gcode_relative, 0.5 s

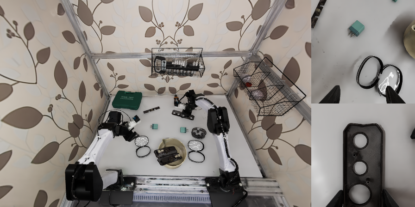R 505 -137 14, 13 33 -93, 93 -37 0, 50. L 266 218 150, 36 -48 -80, -79 -61 1, 62. Camera -145 48 887, 66 4 -75, 1 -100 -4

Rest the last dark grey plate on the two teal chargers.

T1 G91 G1 X-46.0 Y44.6 Z40.1 A0.4 B-1.2 C4.6 S43.6
T2 G91 G1 X0.0 Y0.0 Z0.0 A0.0 B0.0 C0.0 S63.1
